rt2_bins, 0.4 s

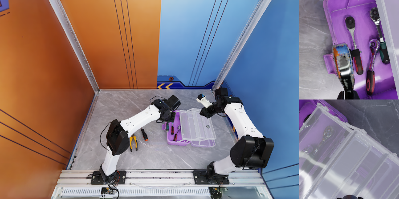R 346 -297 190, 36 24 -90, 54 -84 -1, 16. L 312 -65 175, 32 -26 -91, -34 -93 14, 8. Camera -126 57 880, 65 0 -76, 0 -100 0

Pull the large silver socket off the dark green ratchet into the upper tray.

0 131 109 126 117 139 122 255 125 98 105 143 125 153 255
